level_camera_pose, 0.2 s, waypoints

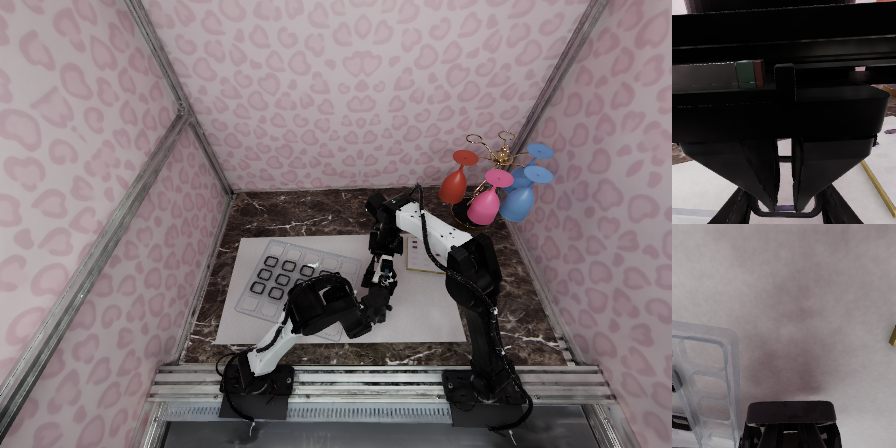R 106 802 465, -11 99 -5, 98 10 -16, 12. L 105 803 456, 17 4 98, 97 15 -18, 47. Camera 887, -4 79 61, 100 5 0
R527701366489599495598510484012 L526701364517504598597515482047

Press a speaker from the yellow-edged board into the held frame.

R527701367490599496598509483000 L527698364518501598598512482004
